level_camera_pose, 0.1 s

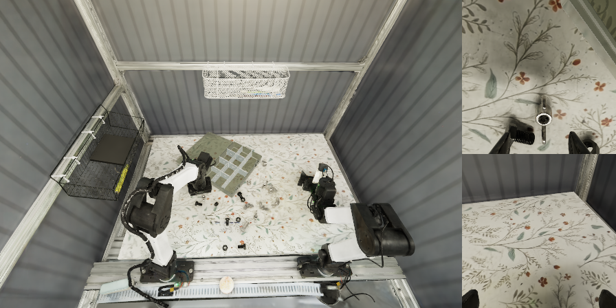R 396 762 499, 18 29 94, 98 1 -19, 94. L -139 822 435, -3 99 10, 98 0 22, 47. Camera 880, 0 77 63, 100 0 0
R599691375518529594598501481094 L465706359497599510598500522047

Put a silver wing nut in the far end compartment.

L465707357497600506598502522045
